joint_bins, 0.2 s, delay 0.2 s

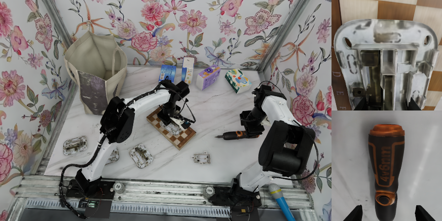R joints -14 93 67 -63 0 67, 276 -371 83, 2 0 -100, -99 -15 -2, 62. L joints -44 134 117 -72 1 83, 328 -11 47, 0 0 -100, -80 59 0, 42. Camera -150 -14 859, 55 2 -83, 4 -100 0

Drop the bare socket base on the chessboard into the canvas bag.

128 128 128 128 128 128 166 128 127 143 110 128 128 0
